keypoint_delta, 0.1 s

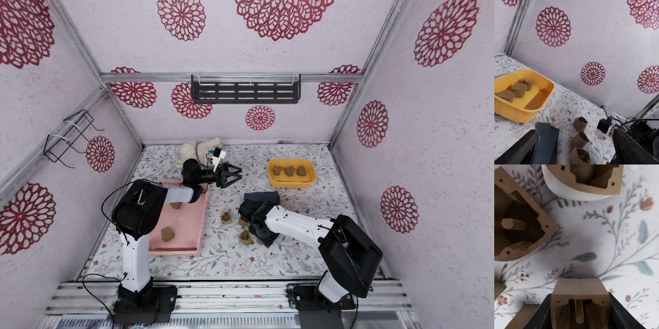R 67 765 258, 7 99 10, 73 2 -68, 45. L -36 607 458, 100 -6 5, 1 -52 -85, 71. Camera 799, 0 77 64, 100 0 0

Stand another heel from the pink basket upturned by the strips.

R503507498489501509511501487 L500500500500497496500502503
